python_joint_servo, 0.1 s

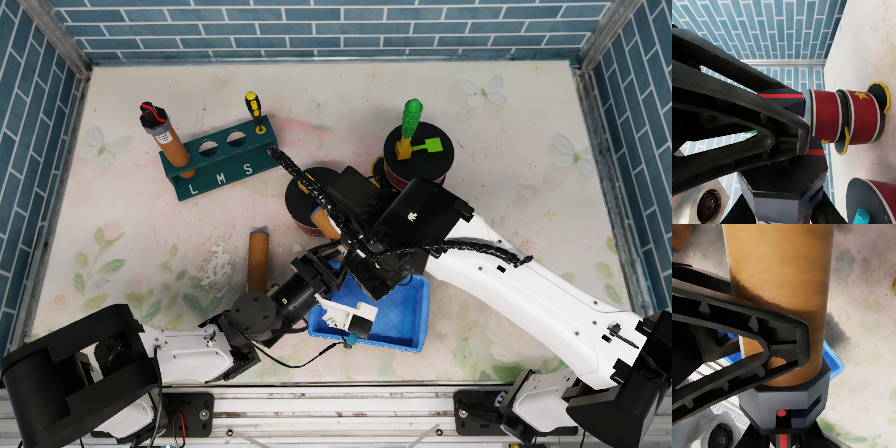R joints 50 93 89 -80 0 10, 197 -70 178, 5 7 -100, 65 -76 -2, 20. L joints -59 96 22 77 -12 90, 241 -30 176, 68 -73 6, 3 -5 -100, 37. Camera 10 -12 845, 37 1 -93, 0 -100 -1
right.servo_j([0.878, 1.631, 1.551, -1.396, 0.006, 0.168])
right.gripper.move(0.020)
left.servo_j([-1.028, 1.673, 0.389, 1.346, -0.216, 1.575])
left.gripper.move(0.037)

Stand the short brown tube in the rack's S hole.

right.servo_j([0.836, 1.638, 1.560, -1.392, -0.069, 0.134])
right.gripper.move(0.008)
left.servo_j([-1.020, 1.670, 0.389, 1.349, -0.207, 1.575])
left.gripper.move(0.026)
